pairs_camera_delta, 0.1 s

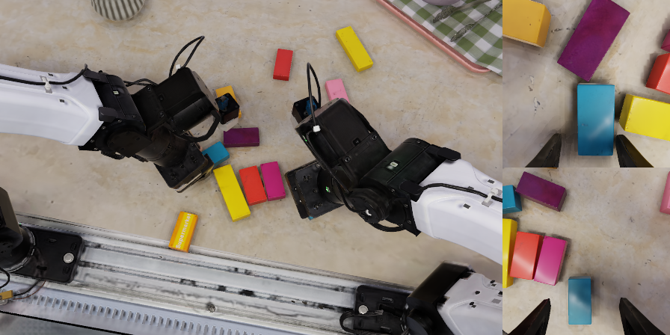R 95 17 708, -21 0 98, 90 -38 19, 65. L -92 -10 766, 27 20 94, 56 76 -33, 50. Camera 717, 1 -40 -92

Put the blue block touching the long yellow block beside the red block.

R: position x=-2 y=+16 z=+8 rotation rx=-1.4 ry=-1.2 rz=-1.1 grip=+1 | L: position x=+0 y=+0 z=+0 grip=-1
